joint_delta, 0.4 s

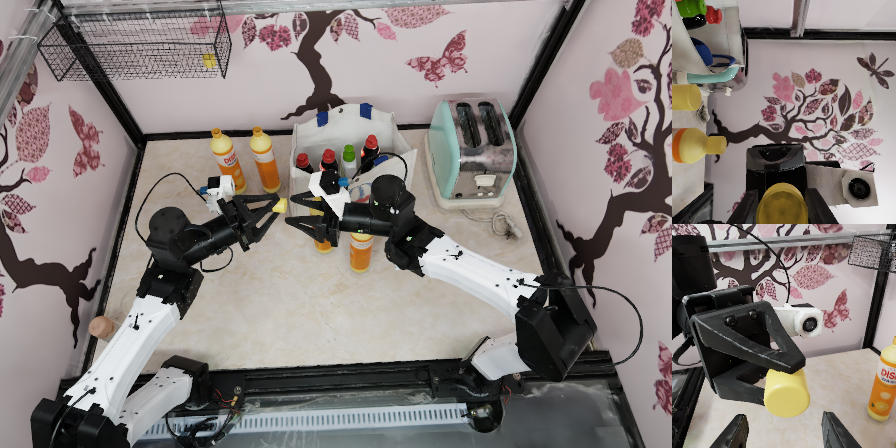R joints 41 83 57 23 -37 0, 266 62 321, 21 98 -3, 98 -21 -3, 46. L joints -16 56 39 18 44 -91, 274 100 329, 49 -87 0, 0 0 100, 27. Camera -136 -8 962, 50 -1 -87, -4 -100 -2

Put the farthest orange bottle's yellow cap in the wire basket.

R455353477309538620501 L623549608430488715473
